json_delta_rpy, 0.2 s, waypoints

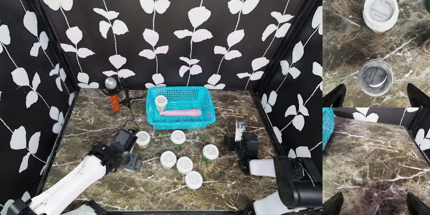R 372 -326 60, 87 -13 -47, -8 -99 13, 94. L 221 188 116, 40 -12 -91, -27 -96 0, 93. Camera -124 67 879, 64 -2 -77, 0 -100 2

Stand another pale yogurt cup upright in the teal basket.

{"right": {"position": {"x": 0.0, "y": 0.0, "z": 0.1}}, "left": {"position": {"x": -1.1, "y": 0.7, "z": -2.5}, "rotation": {"roll": 0.1, "pitch": 0.3, "yaw": 0.1}, "grip": 1.00}}
